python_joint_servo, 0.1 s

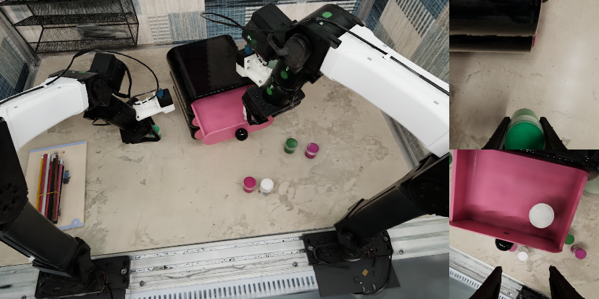R joints 36 85 89 -77 -2 9, 247 -121 217, 19 19 -96, 46 -88 -8, 52. L joints -17 95 67 -45 24 56, 316 135 91, 10 -47 -88, -97 -24 2, 32. Camera -123 0 714, 51 -6 -86, -12 -99 0
right.servo_j([0.625, 1.483, 1.548, -1.351, -0.041, 0.155])
right.gripper.move(0.052)
left.servo_j([-0.298, 1.662, 1.165, -0.789, 0.418, 0.970])
left.gripper.move(0.032)

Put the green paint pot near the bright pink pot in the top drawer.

right.servo_j([0.651, 1.294, 1.243, -1.178, -0.183, -0.150])
right.gripper.move(0.061)
left.servo_j([-0.443, 1.675, 1.493, -1.086, 0.362, 0.804])
left.gripper.move(0.000)
